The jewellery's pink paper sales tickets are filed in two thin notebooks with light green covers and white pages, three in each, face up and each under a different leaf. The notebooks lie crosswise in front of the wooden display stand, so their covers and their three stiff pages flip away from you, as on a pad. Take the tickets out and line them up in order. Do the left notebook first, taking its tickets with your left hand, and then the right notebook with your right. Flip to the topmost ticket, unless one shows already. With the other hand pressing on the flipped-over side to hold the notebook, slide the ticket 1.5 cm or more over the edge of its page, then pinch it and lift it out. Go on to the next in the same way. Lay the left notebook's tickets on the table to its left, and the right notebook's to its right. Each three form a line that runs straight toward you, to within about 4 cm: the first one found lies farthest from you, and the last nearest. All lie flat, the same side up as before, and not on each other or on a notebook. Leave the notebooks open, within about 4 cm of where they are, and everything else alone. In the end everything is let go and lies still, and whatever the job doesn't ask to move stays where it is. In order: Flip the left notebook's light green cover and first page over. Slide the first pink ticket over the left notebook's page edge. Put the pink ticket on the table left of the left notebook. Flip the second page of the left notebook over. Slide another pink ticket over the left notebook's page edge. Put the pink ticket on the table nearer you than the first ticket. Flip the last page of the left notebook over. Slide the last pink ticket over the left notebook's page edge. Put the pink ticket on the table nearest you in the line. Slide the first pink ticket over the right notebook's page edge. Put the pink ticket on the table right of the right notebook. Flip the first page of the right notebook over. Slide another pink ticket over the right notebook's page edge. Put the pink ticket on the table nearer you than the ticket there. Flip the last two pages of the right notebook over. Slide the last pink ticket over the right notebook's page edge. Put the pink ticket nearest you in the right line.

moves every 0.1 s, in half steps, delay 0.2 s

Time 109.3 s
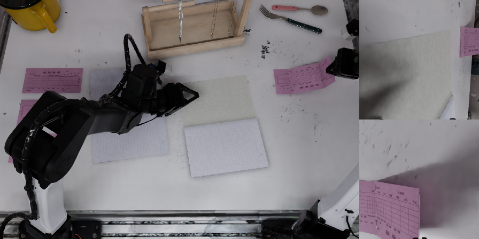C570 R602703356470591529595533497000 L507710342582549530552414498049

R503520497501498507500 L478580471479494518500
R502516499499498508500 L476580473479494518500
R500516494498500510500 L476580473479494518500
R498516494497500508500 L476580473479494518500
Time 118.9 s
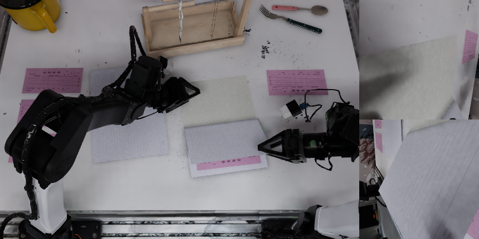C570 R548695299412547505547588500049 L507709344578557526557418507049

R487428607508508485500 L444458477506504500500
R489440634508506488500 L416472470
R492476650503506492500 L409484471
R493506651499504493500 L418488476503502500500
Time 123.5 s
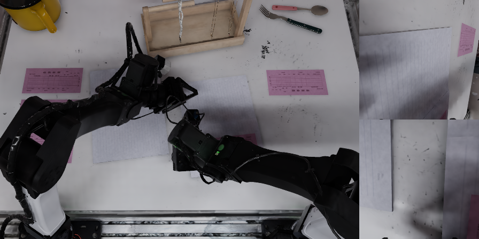C570 R498711297466591523594533511049 L505705341578557525558418505049

R512514492 L494558500504496499500
R513514491 L481582482497496503500
R512512492 L478586474491496505500
R512512492 L475586471487496509500
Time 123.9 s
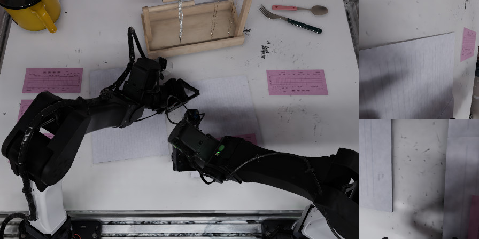C570 R498711298465591523594533511049 L506710342580553528555416501049

R512512492 L475586471482496513500
R513512491 L472586471478496517500
R513512491 L471586470476494518500
R512512490 L471588470474494519500
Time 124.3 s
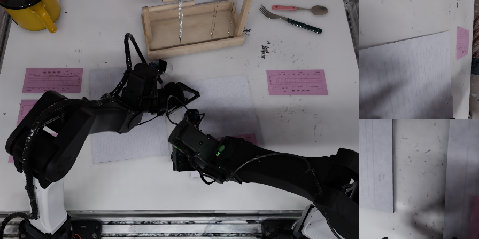C570 R498711298465591524594534511049 L507709343582548530551414496049

R512512490 L473588468474494519500
R513512491 L473588468474494519500
R513512491 L471588470474494519500
R513512491 L471588470474494519500
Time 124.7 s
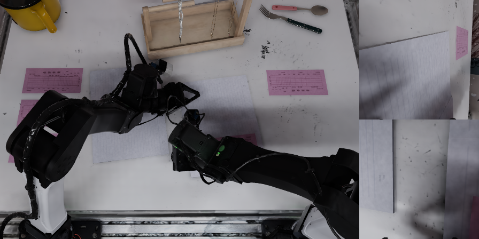C570 R498711298465590524593534511049 L507709343583547530551414496049

R523510493496498495500 L471588470474494519500
R536510498496496495500 L471588470473494521500
R550510497496494495500 L471588470473494521500
R564512495495496494500 L471588470473494521500
R572512491495496491500 L470588468473494521500
R570512490494496490500 L470588468473494521500
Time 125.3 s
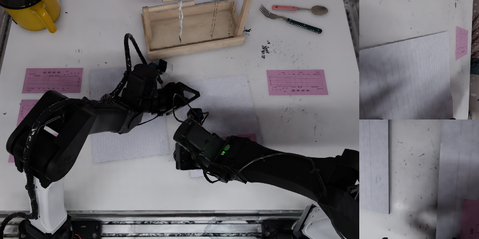C570 R501711299463589525593536511049 L507709343583547530551414495049

R558512487492496491500 L471588470473494521500
R546512486492498491500 L470588468473494521500
R542510475488498486500 L471588470473494521500
R544508465484498482500 L471588470473494521500
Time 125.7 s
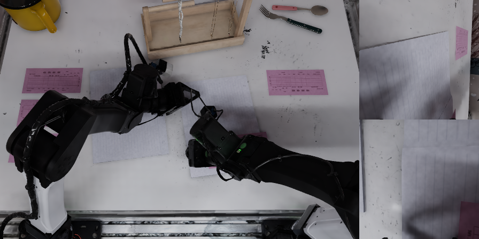C570 R508711300463589525593535511049 L507709343583547530551414495049

R522474468488492492500 L470588468473494521500
R496440474490486504500 L470588468473494521500
R507428478490474525500 L471588470473494521500
R518422484493468543500 L470588468473494521500
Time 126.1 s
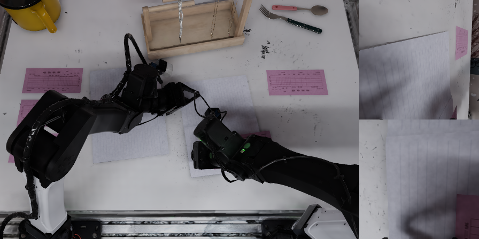C570 R512711298467592522594532510049 L507709343583547530551414495049

R577436481489466557500 L470588468473494521500
R614456470487464564500 L470588468473494521500
R635462470488466569500 L470588468473494521500
R630456470493466572500 L470588468473494521500
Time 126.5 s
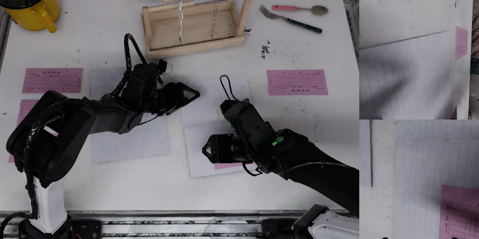C570 R525701300447583516585552511049 L507709343583547530551414495049

R620464483498472571500 L470588468473494521500
R615472501501482568500 L470588468473494521500
R594476517504488563500 L470588468473494521500
R575480520507494554500 L471588470473494521500
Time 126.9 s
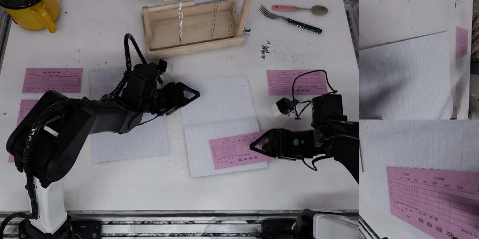C570 R552703302427567509568574503049 L507709343583547530551414495049

R543480513508494540500 L470588468473494521500
R525480510506498532500 L471588470473494521500
R507472508505500524500 L471588470473494521500
R497468505503502519500 L470588468473494521500
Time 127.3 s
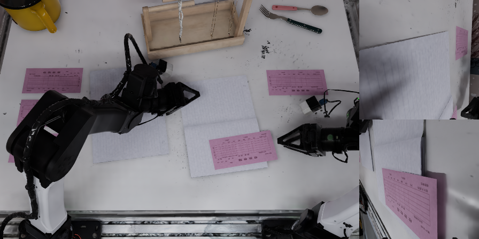C570 R566706305416553509554584503049 L507709343583547530551414495049

R491468502502502517500 L470588468473494521500
R490468504500504516500 L471588470473494521500
R491470505499504514500 L470588468473494521500
R491470505499506514500 L470588468473494521500
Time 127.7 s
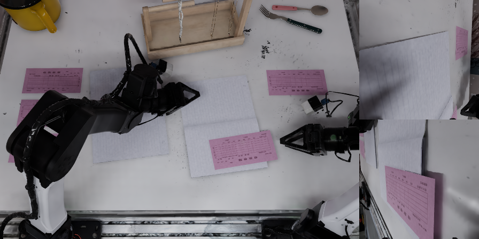C570 R566706305414551508551586506049 L507709343583547530551414495049

R493474504499504511500 L470588468473494521500
R494482500497504508500 L471588470473494521500
R497488500 L470588468473494521500
R499494498 L470588468473494521500
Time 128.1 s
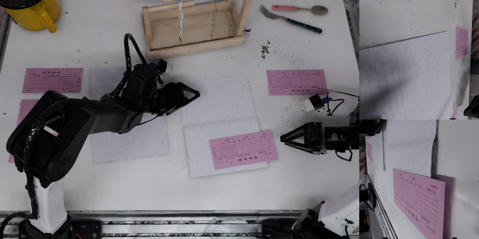C570 R565703306412547510547588505049 L507709343583547530551414495049

L470588468473494521500
L470588468473494521500
L471588470473494521500
L470588468473494521500
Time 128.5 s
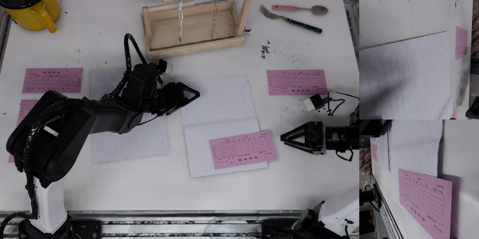C570 R565702306411545510546589503049 L507709343583547530551414495049

L471586470474494519500
L470584468473494521500
L471586467473494521500
R497514500 L471586467473494521500
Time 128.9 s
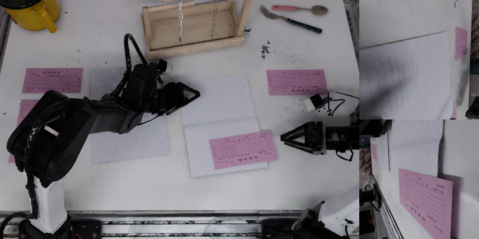C570 R565702306411545510546589503049 L508709343583547530550414495049

R494524500 L470586468473494521500
R489538499 L468586469473494521500
R485546497 L470586468473494521500
R480548496 L470586468473494521500
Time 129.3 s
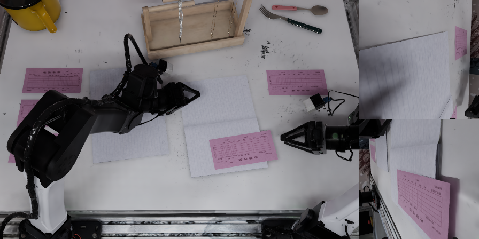C570 R565703306412546511547588504049 L508709343583547530550414495049

R476544497 L471586467473494521500
R475530498 L470586468473494521500
R473520499 L470586468473494521500
R470514499 L470586468473494521500
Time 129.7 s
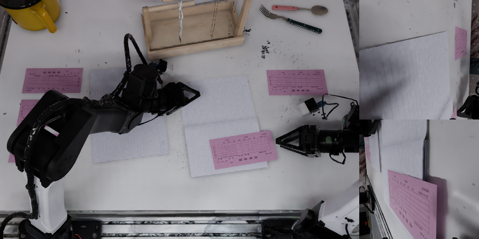C570 R563708306412547510547588503049 L508709343583547530550414495049

R470508499 L470586468473494521500
R475510498 L470586468473494521500
R477510498 L470586468473494521500
R486510499 L470586468473494521500
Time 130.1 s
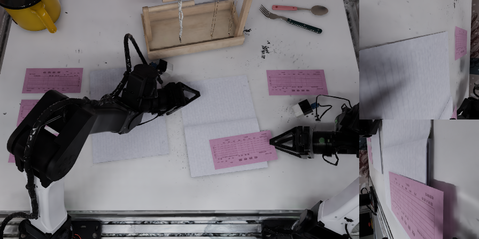C570 R559709305411545511545589502049 L508709343583547530550414495049

R490510498 L470586468473494521500
R494510500 L470586468473494521500
R496510498505496496500 L470586468473494521500
R496510498505496496500 L470586468473494521500
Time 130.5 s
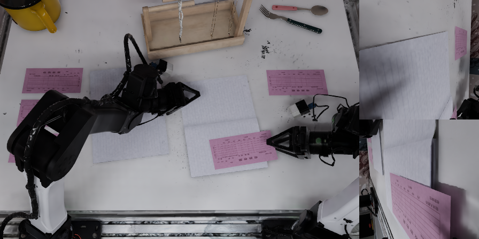C570 R557709305411545511545589501049 L508709343583547530550414495049

R495510497505496496500 L471586467473494521500
R496510498505496496500 L471586467473494521500
R497510497503496495500 L470586468473494521500
R500510497 L468586469471494522500
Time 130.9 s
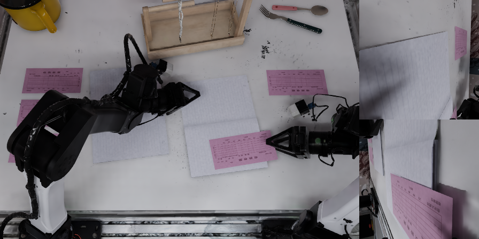C570 R557709306411544512545589502049 L508709343583547530550414495049

R502510496 L470586468471494522500
R503508497 L470586468473494521500
R503508497 L471584470473494521500
R505506496497498497460 L471584470473494521500
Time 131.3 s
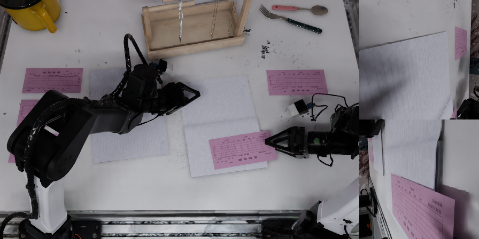C570 R556709306411544512545589504049 L508709343583547530550414495049

R503502495497498497460 L470584468473494521500
R503496495497500500468 L471584470473494521500
R502490496497500503490 L471584470473494521500
R500486497 L470584468473494521500
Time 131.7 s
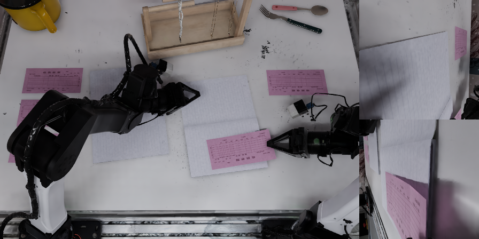C570 R557710305412547511547588505005 L508709343583547530550414495049

R503484497 L471584470473494521500
R503482497 L471584470473494521500
R503480497 L470584468473494521500
R506476498489506496500 L471584470473494521500
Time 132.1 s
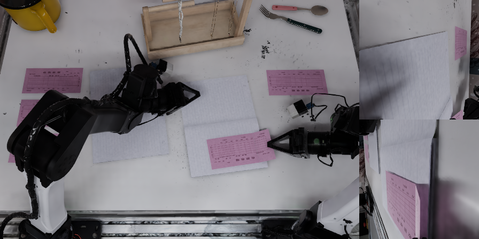C570 R557710305412546511547588504001 L508709343583547530550414495049

R507470499482512492500 L471584470473494521500
R505436490478520477500 L471584470473494521500
R500408479476524466500 L471584470473494521500
R496380477486522456500 L471584470473494521500
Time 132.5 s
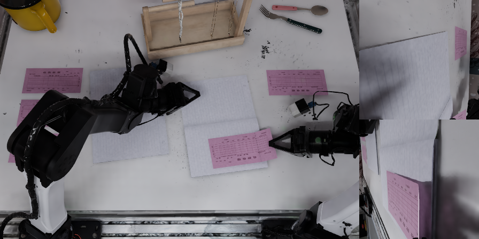C570 R558706306416552512553585501000 L508709343583547530550414495049

R497372479491518453500 L471584470473494521500
R515382505499512459500 L471584470473494521500
R534392534507506462500 L471584470473494521500
R571434558501508470500 L471584470473494521500
